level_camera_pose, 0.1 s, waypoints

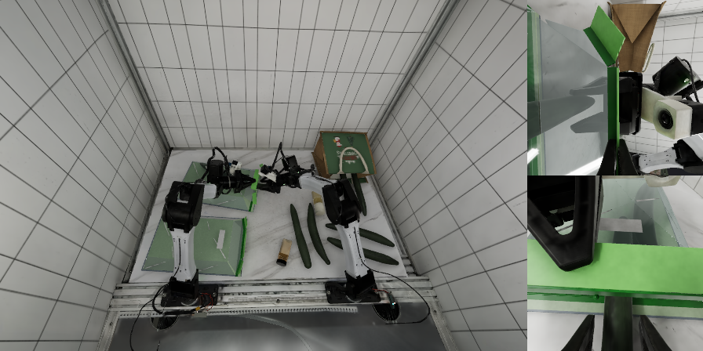R 21 866 607, -84 53 12, 13 -2 99, 40. L -22 811 588, 95 21 23, 22 -98 -2, 1. Camera 909, 3 79 61, 100 -3 0
R505716402416553512513498599040 L495703397595521523522402498001

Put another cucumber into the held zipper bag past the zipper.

R524720399413546514514496599040 L495703397595521523522402498000
